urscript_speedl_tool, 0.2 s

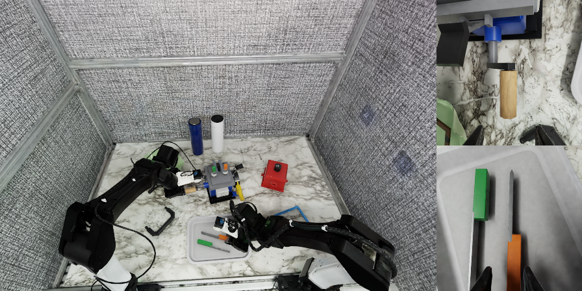R 35 842 295, -57 81 13, 26 2 96, 28. L -153 748 460, 29 92 27, 24 20 -95, 45. Camera 885, 0 73 68, 100 1 0

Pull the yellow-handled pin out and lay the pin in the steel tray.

speedl(in_tool([0.076, 0.081, -0.122, -0.41, 0.05, 0.37]), a=5) # right
rq_move(175) # right
speedl(in_tool([0.000, 0.000, 0.000, 0.00, 0.00, 0.00]), a=5) # left
rq_move(131) # left
